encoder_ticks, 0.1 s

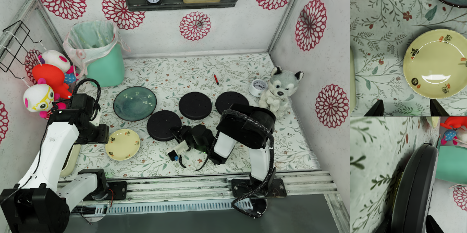R joints 53 113 22 66 1 -89, 241 15 26, 56 73 -38, 23 30 92, 37. L joints 0 55 44 -66 0 -1, 173 306 116, 24 1 -97, 1 -100 -1, 54. Camera -198 -1 832, 55 1 -84, -1 -100 -2
2655,3330,2295,2799,2059,1036,37,2046,2672,2550,1294,2042,2037,54

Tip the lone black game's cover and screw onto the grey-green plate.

2656,3311,2299,2790,2058,1039,0,2046,2672,2550,1294,2042,2037,55
